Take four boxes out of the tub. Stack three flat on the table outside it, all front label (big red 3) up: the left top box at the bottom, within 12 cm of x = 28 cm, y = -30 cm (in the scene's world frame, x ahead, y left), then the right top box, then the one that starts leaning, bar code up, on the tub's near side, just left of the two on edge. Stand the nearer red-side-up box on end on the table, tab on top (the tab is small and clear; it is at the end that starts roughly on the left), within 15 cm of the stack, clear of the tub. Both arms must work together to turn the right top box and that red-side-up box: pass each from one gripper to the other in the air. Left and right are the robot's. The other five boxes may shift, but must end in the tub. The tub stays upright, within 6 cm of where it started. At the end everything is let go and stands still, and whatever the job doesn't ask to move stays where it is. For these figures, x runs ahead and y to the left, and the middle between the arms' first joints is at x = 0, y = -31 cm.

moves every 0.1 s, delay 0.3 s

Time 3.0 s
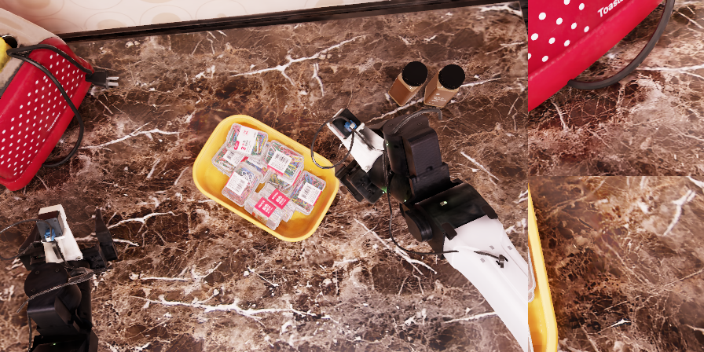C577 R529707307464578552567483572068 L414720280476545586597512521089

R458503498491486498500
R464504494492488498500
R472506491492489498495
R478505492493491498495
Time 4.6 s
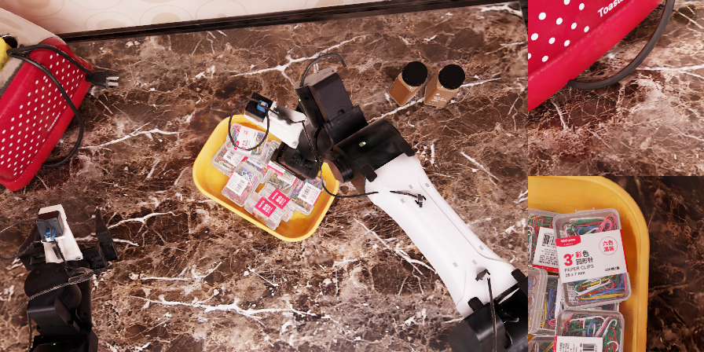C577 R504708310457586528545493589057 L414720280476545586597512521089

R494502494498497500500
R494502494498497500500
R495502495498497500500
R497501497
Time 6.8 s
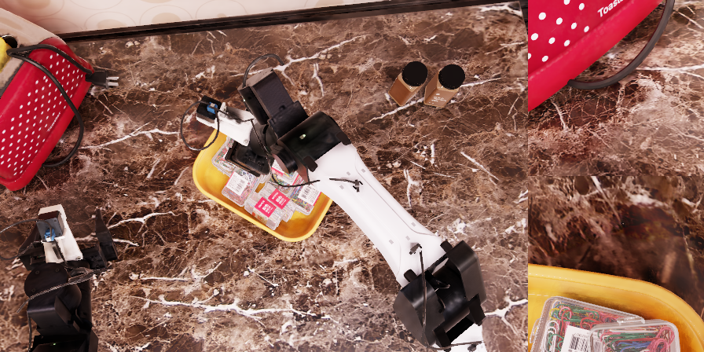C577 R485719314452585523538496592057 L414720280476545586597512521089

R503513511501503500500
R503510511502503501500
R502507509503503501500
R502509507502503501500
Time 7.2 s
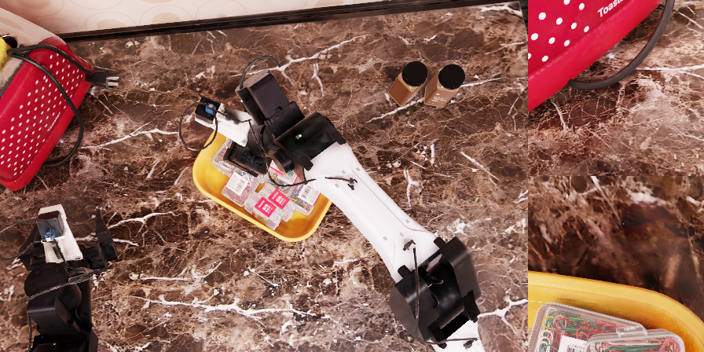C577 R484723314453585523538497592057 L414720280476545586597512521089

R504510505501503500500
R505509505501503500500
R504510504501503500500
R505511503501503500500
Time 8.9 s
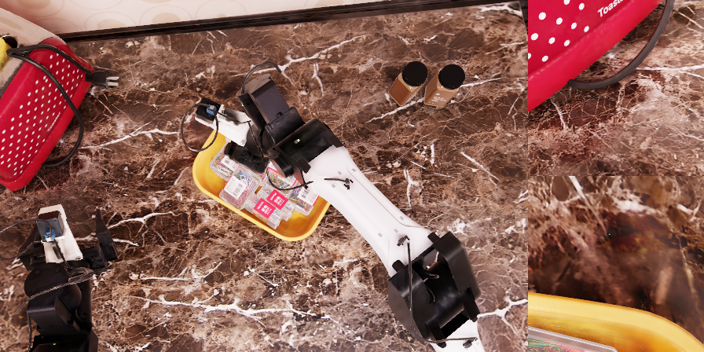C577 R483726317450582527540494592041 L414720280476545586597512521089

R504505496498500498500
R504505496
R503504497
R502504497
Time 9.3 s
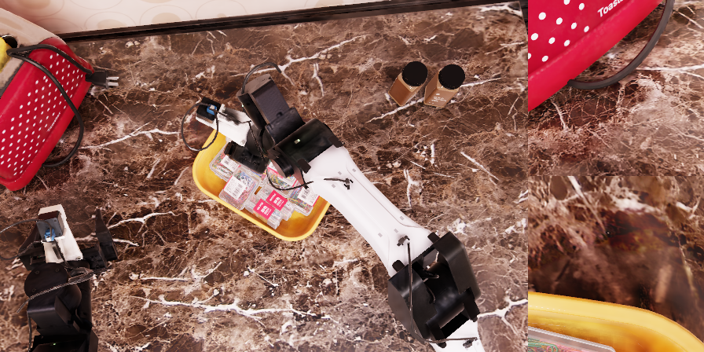C577 R483726316451582527541494591040 L414720280476545586597512521089

R502504497
R501503497
R501503498
R500502499
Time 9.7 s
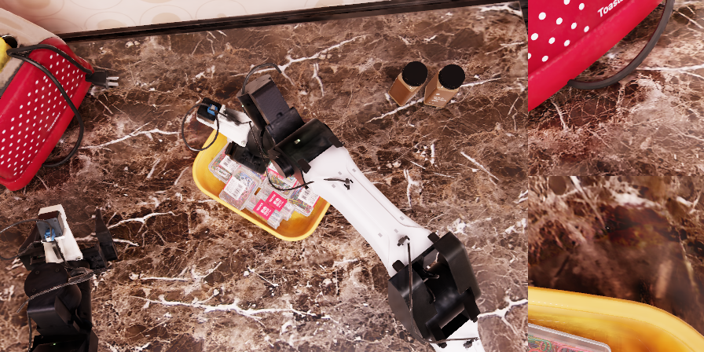C577 R484727316452583527541494591040 L414720280476545586597512521089

hold
R498499500
R497499501
R497499501
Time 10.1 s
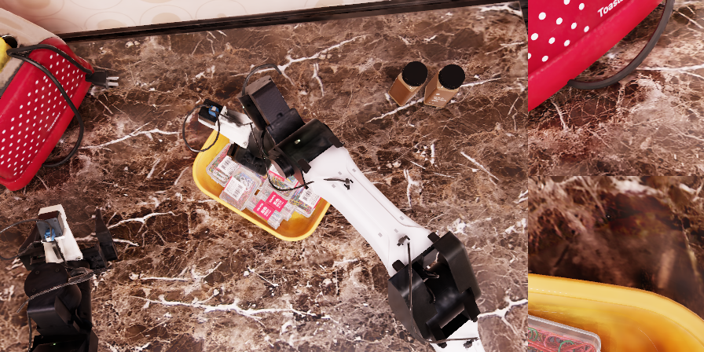C577 R485728316453584526541494591039 L414720280476545586597512521089

R497498501
R497499501
R497499501
R498499501
R498499501
R498499500
hold
R499491500
R499483501
R505469498500500500514
R511456497
R517453496503501502510
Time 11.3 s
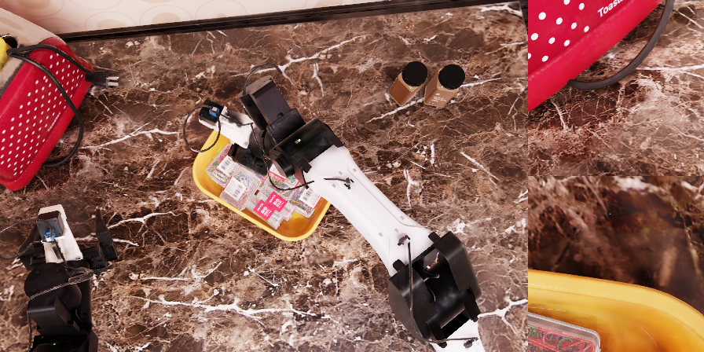C577 R485728315453585525540495591038 L414720280476545586597512521089

R522449496505501503500
R522450498507501504500
R516452504510500506500
R509456508511500506500
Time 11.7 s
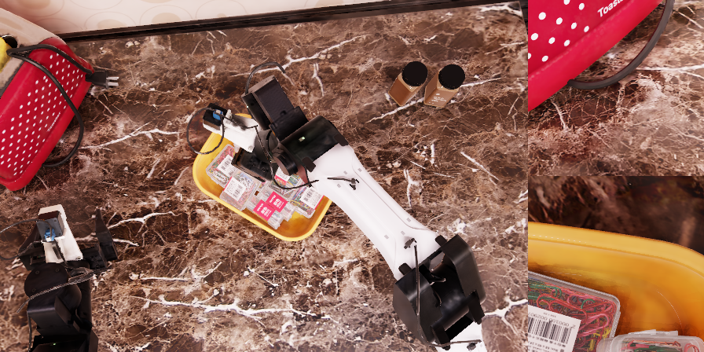C577 R491725309457588518540501592053 L414720280476545586597512521089

R503460511511500507500
R500460513512500507505
R500461513512500507505
R500459514512500507500
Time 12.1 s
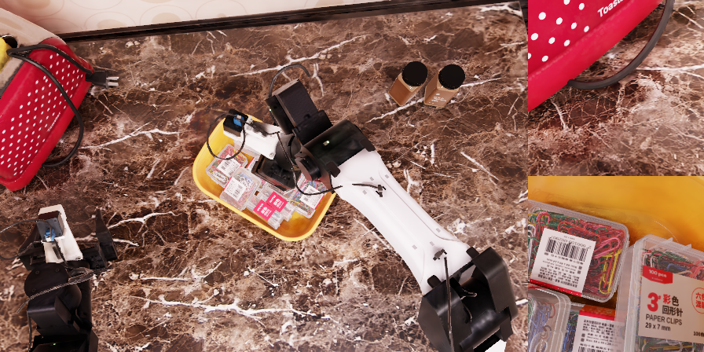C577 R498721306458589516540503591054 L414720280476545586597512521089

R500458515513500507500
R500458515513501507500
R501459514513501507500
R498461516513501507500
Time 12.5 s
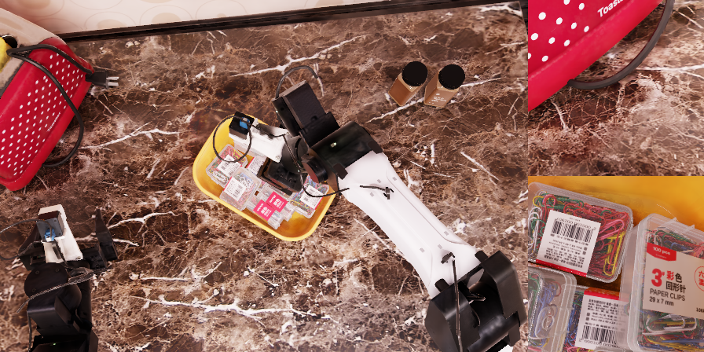C577 R500720304458589516540503592057 L414720280476545586597512521089

R495462517513500507500
R493463518513500507500
R493464518513500507500
R493464518513501507500
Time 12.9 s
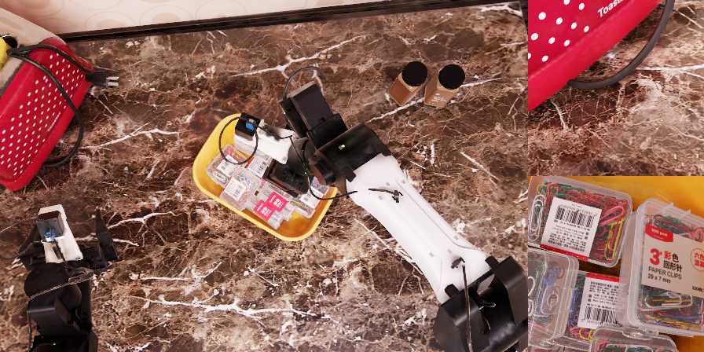C577 R501719304458589516540503592057 L414720280476545586597512521089

R493464518513501507500
R494467517511501506500
R495477513508501504500
R497490509505501502500
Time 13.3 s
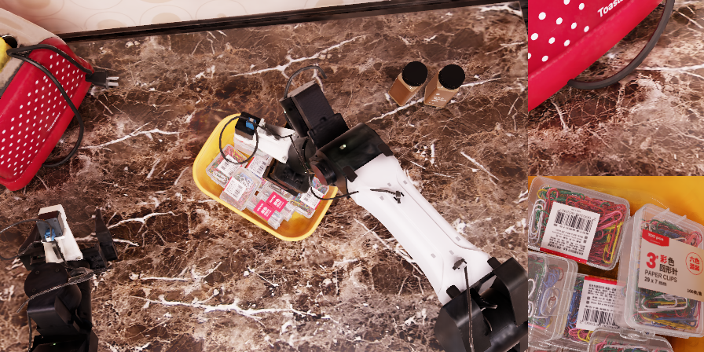C577 R501714305455587520540500592057 L414720280476545586597512521089

R498497506
R499499503
hold
hold
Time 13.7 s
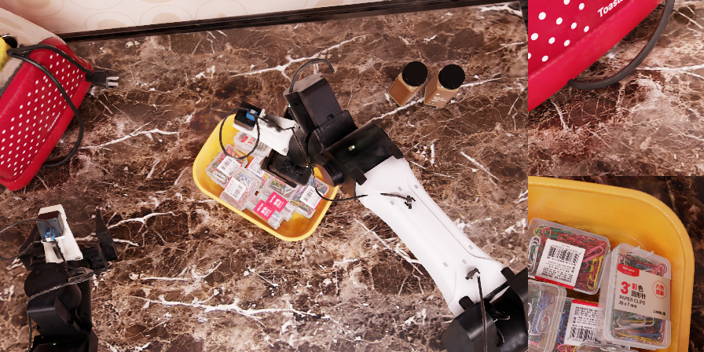C577 R500710308452584525540496591057 L414720280476545586597512521089

hold
hold
hold
hold
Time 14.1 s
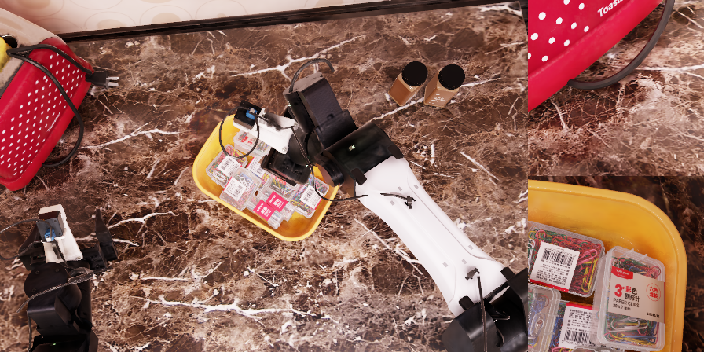C577 R500710308453584526541495591057 L414720280476545586597512521089

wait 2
R501500497500499501500 L504497502498502499500
R502498495500499503500 L508493504496504499500
R503497492500498504500 L517484509493508497500
R503495489500498505500 L524472515492511496500
R506489481501497509500 L533468518489514495500
R508484474502496513500 L538475514484516494500
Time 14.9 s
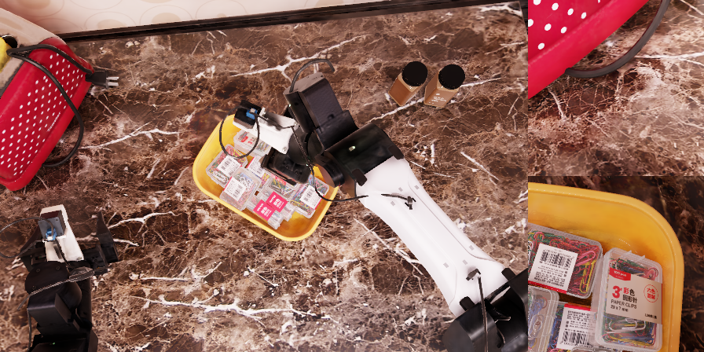C577 R500710308452584526541495591057 L415720280477550584597512519089

R510480466503494517500 L539487509481516494500
R508474466505493521500 L538494505480515495500
R504476471505494520500 L532500501483513496500
R503477470505493520500 L533505502483512496500
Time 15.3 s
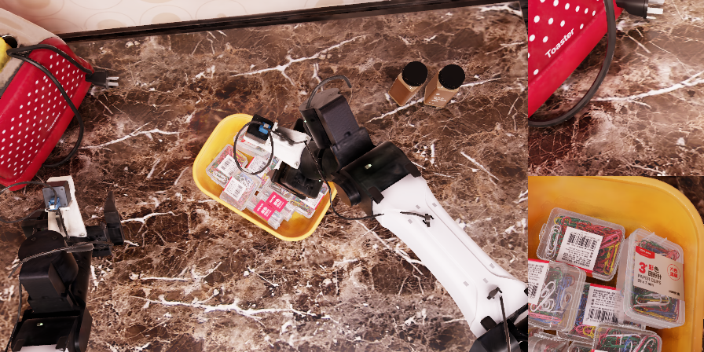C577 R504707300445580526539497592057 L425708289491556582600508505089

R504479468505493521500 L534507504483512496500
R506483468504493519500 L533504507485511496500
R507481467504493520507 L535501510486512495500
R506479466504493521507 L537503510486512495500
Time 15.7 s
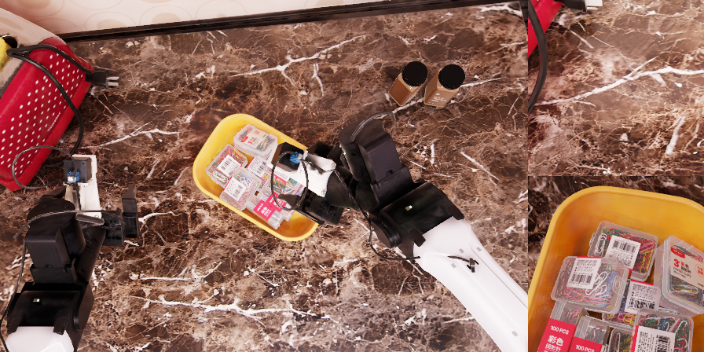C577 R508700288430566527534499594057 L436706293504569572599504490089

R507483466503493519500 L536504509487511496500
R507482464503493520500 L539506509487512496500
R508482463504493521500 L539506509486512495500
R509485463503493519500 L537504510487511495500
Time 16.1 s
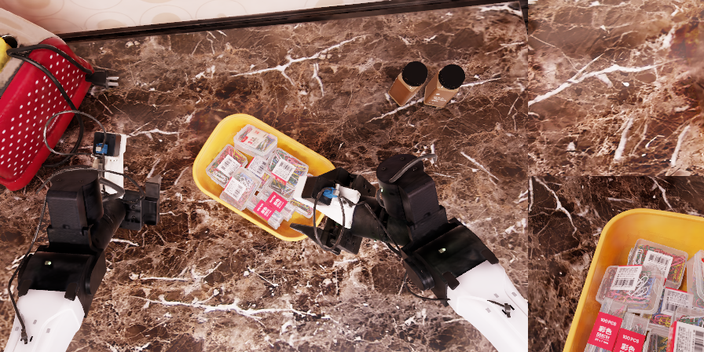C577 R512695277418551526530500595064 L447706298515576563598499479089

R510484463503492519508 L538504509487511495494
R511483462504492520508 L539505507486512495494
R511487462503492518500 L537505507487512496500
R511488461503492518505 L538506506486512496500
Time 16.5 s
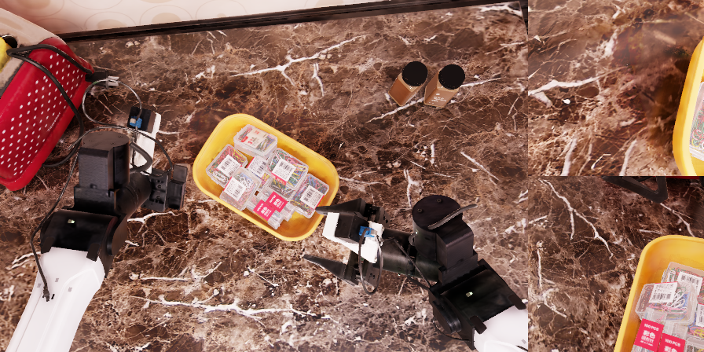C577 R515691268410537524526500596067 L457707303523581554595493471087

R510487464503493517505 L536506504486511496500
R511490467502493516500 L533505503486511496500
R508491476501494512500 L524506498488509497500
R505494482501495509500 L520506495489508497500
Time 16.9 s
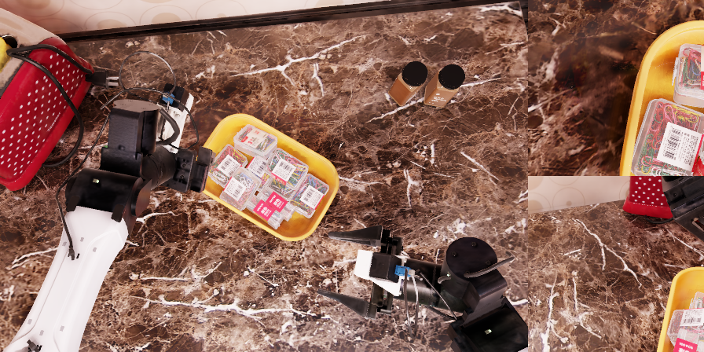C577 R519688256404520521521500598075 L468708309531585543591486462084

R504497485500496507500 L517506494490507498500
R504501486499497505500 L518504496492506498500
R504502488499498504500 L517504496493506498500
R504503490499498503500 L515504495493505498500
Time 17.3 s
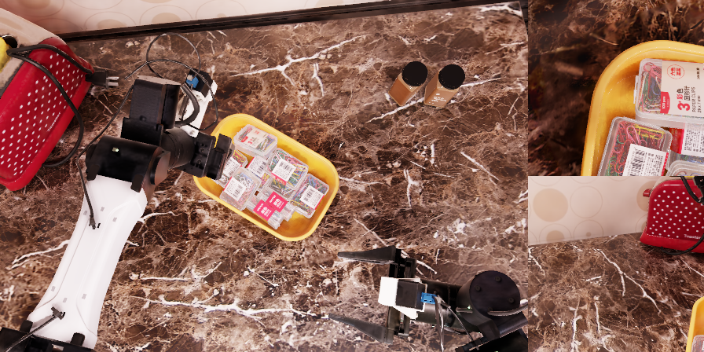C577 R521684250402509517517499598076 L475709312535587534588481457084

R503505492498498502500 L511503496494505498500
R504506491498498502500 L510503496494504498500
R504506490498498503500 L510503496494504499500
R505506488498498503500 L512504496494504499500
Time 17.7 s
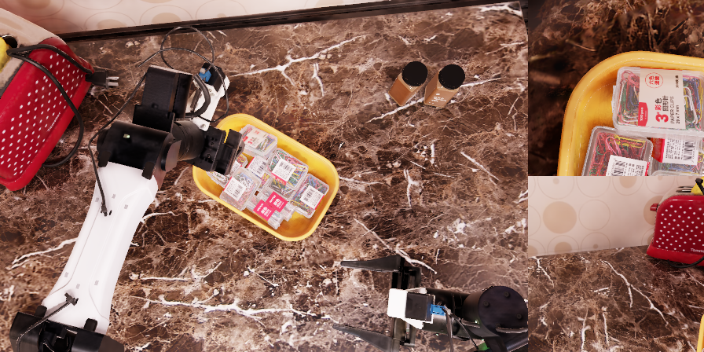C577 R522683248401505516516498599076 L479709313538588529586478455084

R504506491498499503500 L510504495495504499500
R503505494 L508504493495503499500
R502506497 L505504493496503499500
R502507497 L504503494497502499500
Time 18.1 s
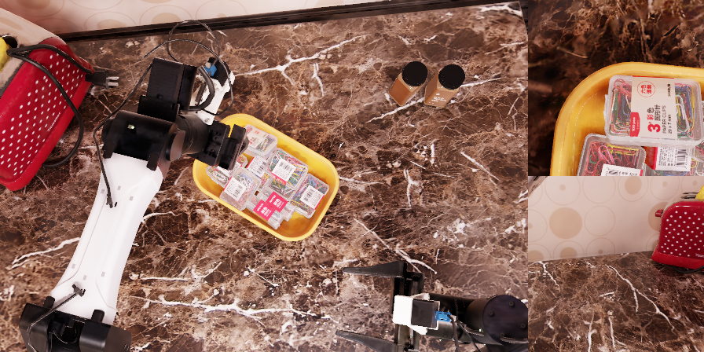C577 R523683245401502515515498599076 L481709314539588527586477454084

R502508498497499499500 L504503495497502499500
R501509498497499499500 L504503495497502499500
R501508498497499499500 L504502496498502499500
R500507498497500499500 L503502497
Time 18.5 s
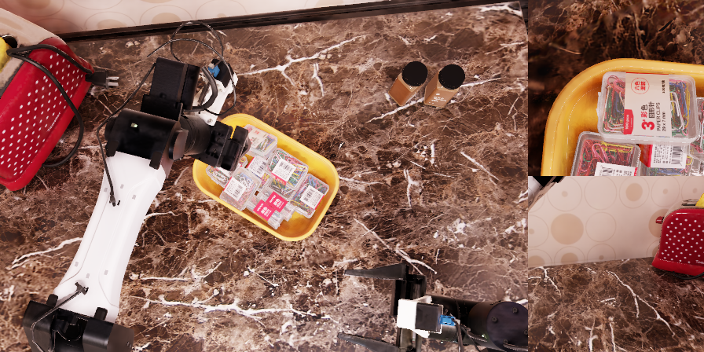C577 R523682245401500515515498599076 L481709313539589526585476454084

R500504499 L502500498
hold
hold
hold
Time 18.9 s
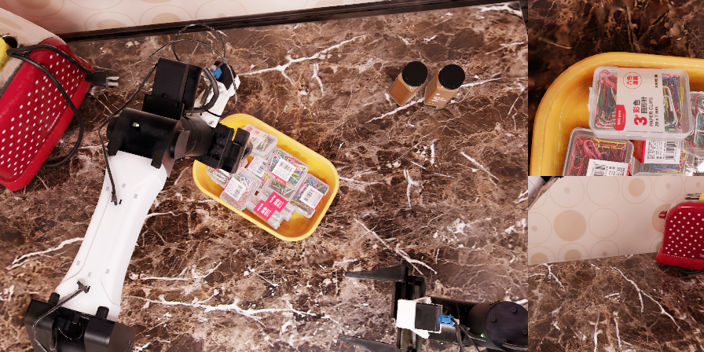C577 R523684244401501514514500599076 L482710312540589523584475452084

hold
L504506502
L508511503499501500500
L515520505
L518524507498501499500
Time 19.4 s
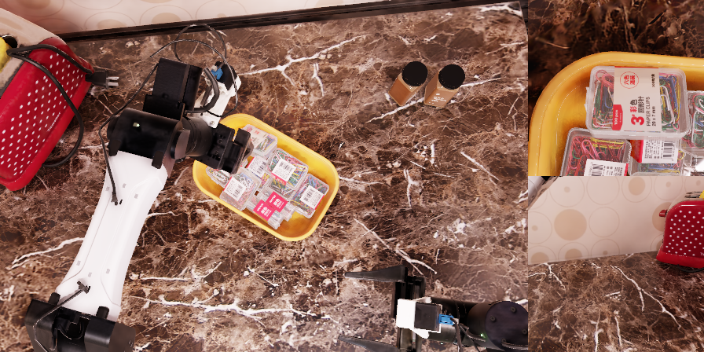C577 R523684244401502514514501599076 L482710312540589523584474452084

L515518507
L512512509
L509507510
L508506511503499498500
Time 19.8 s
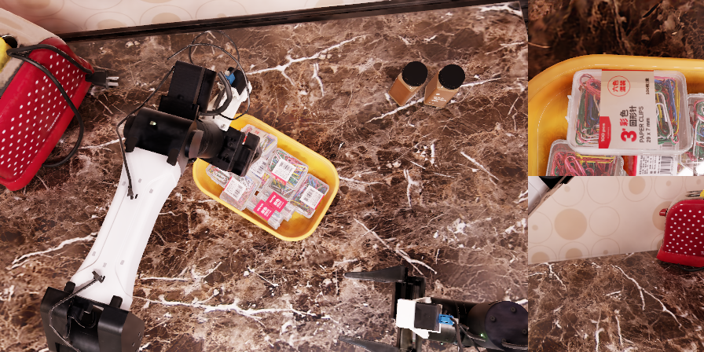C577 R523684244401502514514501599076 L487718311540590518583473451084

L508506510
L507506508
L506505508
L506505508
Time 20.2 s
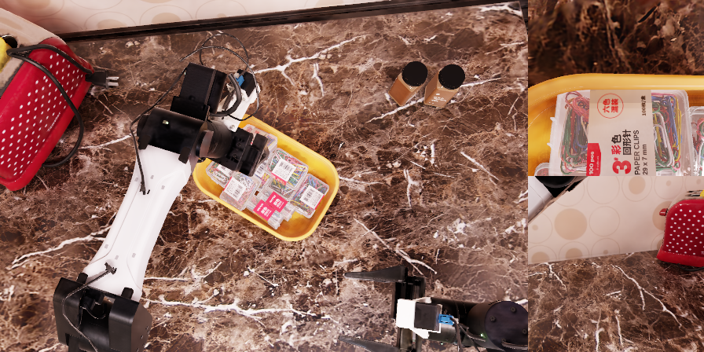C577 R523684244401502514514501599076 L489721313541590518582473450084

L506506508
L505506508
L504504507
L502500507
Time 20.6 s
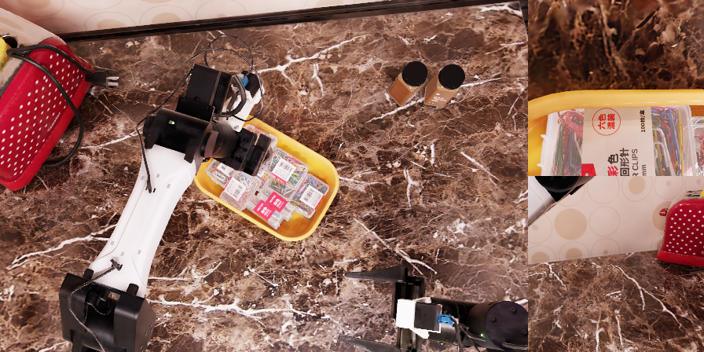C577 R523684244401502514514501599076 L490724313541589518582473450084

L502498506502497499500
L501498506
L501498505
L501498505
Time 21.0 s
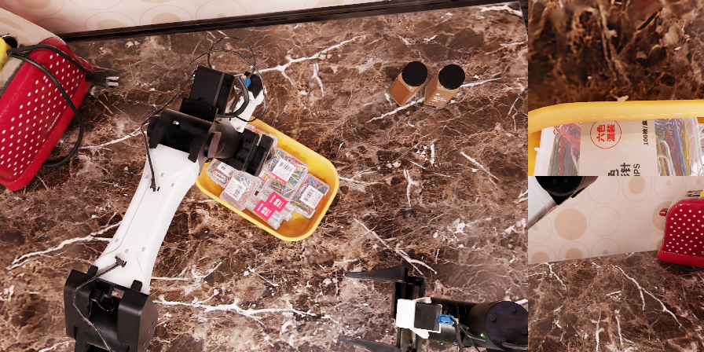C577 R523684244401502514514501599076 L491725314541589518582473450084

L500499503
L500499502
hold
hold
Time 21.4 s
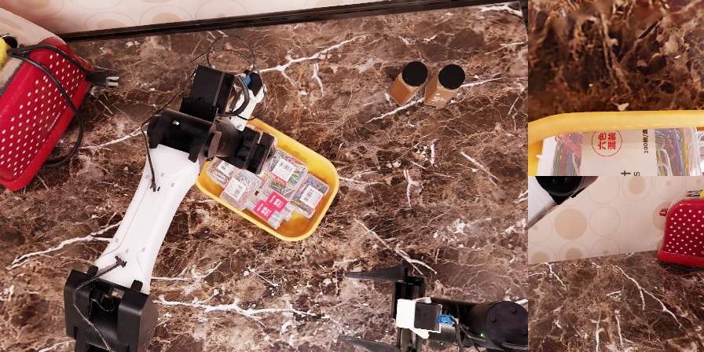C577 R523684244401502514514501599076 L491725315542589520583472451084

hold
hold
hold
L500502500
